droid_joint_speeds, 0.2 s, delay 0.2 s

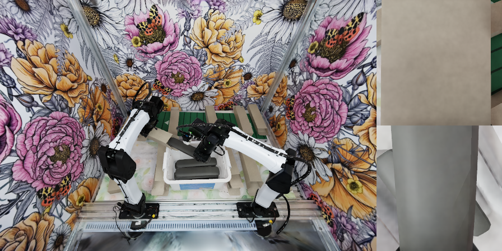R joints 55 96 101 -79 -1 -3, 191 -13 226, 15 24 -96, 85 -52 0, 46. L joints -16 100 105 -84 -28 -78, 355 284 238, 29 40 -87, 89 -45 9, 67. Camera -176 30 853, 67 2 -74, 0 -100 -3

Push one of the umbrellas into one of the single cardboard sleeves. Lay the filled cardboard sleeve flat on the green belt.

[0.00, 0.00, 0.00, 0.00, 0.00, 0.00, 0.62, -0.03, 0.01, 0.01, 0.00, 0.00, -0.01, 0.37]
